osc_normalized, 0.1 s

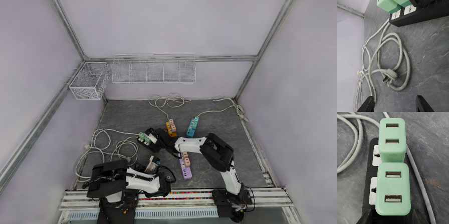R 314 143 44, 39 60 -70, 83 -55 0, 47. L 151 203 85, 77 45 -45, -14 -57 -81, 46. Camera -109 41 884, 63 -1 -77, -2 -100 0

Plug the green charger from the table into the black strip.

[-0.011, -0.016, -0.004, -0.017, 0.012, 0.000, -0.03, 0.000, 0.000, 0.000, 0.000, 0.000, 0.000, -0.01]
